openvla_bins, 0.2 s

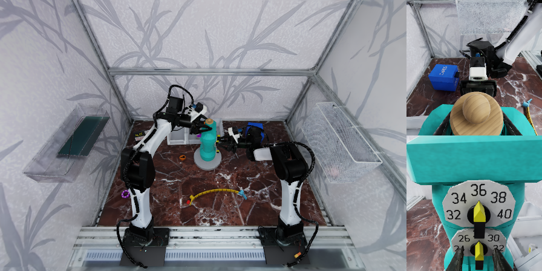R 85 36 895, -100 -3 3, 4 -75 66, 29. L 29 -49 798, 97 16 19, -1 77 -64, 38. Camera 887, 1 -63 -77

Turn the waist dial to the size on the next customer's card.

127 128 128 127 128 128 8 128 128 128 128 128 128 96
